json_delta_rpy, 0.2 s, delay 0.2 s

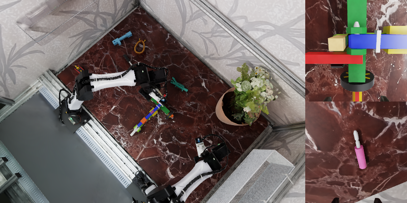R 312 -400 90, 5 -20 -98, 87 -47 14, 34. L 365 36 113, 2 -25 -97, -100 -2 -2, 49. Camera 179 -152 1166, 15 15 -98, 71 -70 0

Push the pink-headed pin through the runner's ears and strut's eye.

{"right": {"position": {"x": 3.3, "y": -7.9, "z": -2.5}, "rotation": {"roll": 1.3, "pitch": 0.5, "yaw": 1.8}, "grip": 0.37}, "left": {"grip": 0.51}}
